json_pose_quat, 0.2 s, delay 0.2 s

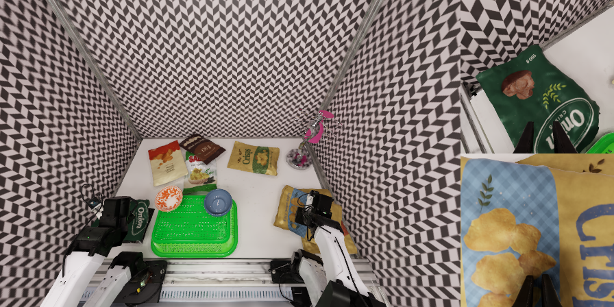R 204 -383 45, 44 -16 -88, -34 -94 0, 7. L 167 401 148, 45 59 -67, 80 -60 0, 19. Camera -45 -55 793, 64 1 -77, 0 -100 -1
{"right": {"position": [0.204, -0.383, 0.045], "rotation": [0.041, 0.956, -0.169, 0.238], "gripper": 0.007}, "left": {"position": [0.167, 0.401, 0.148], "rotation": [0.181, -0.818, -0.407, -0.364], "gripper": 0.019}}

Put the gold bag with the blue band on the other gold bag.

{"right": {"gripper": 0.019}, "left": {"rotation": [0.181, -0.819, -0.406, -0.363], "gripper": 0.024}}
